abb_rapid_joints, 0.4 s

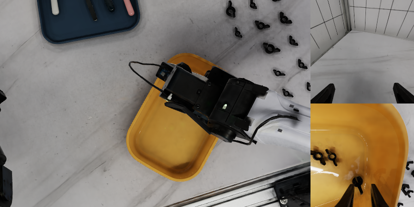R joints 44 94 55 -42 21 -2, 259 -133 46, 36 -15 -92, 64 -68 36, 28. L joints -3 91 24 48 -22 -9, 395 349 99, 89 33 -32, 35 -94 3, 91. Camera 156 8 772, 14 -3 -99, -29 -96 -1
T_ROB_R: MoveAbsJ [43.9,94.1,55.3,-42.1,20.9,-1.7], vmax, fine, tool0;
T_ROB_R: g_MoveTo 28.2;
T_ROB_L: MoveAbsJ [-2.8,91.0,24.0,47.5,-22.0,-9.0], vmax, fine, tool0;
T_ROB_L: g_MoveTo 91.4;

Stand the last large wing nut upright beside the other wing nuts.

T_ROB_R: MoveAbsJ [43.7,95.5,52.2,-35.4,20.5,-1.8], vmax, fine, tool0;
T_ROB_R: g_MoveTo 28.4;
T_ROB_L: g_MoveTo 91.6;
